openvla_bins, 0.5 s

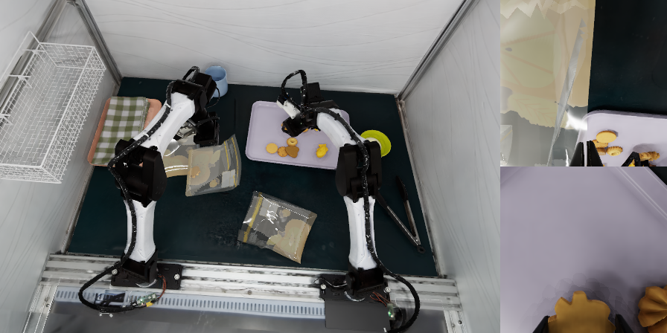R 143 -149 1127, -36 7 93, 75 -58 33, 43. L -114 -79 983, 25 46 85, 0 -88 47, 2. Camera 961, 2 -47 -88

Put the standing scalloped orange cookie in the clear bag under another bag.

129 128 123 128 128 128 108 128 128 128 128 128 128 0
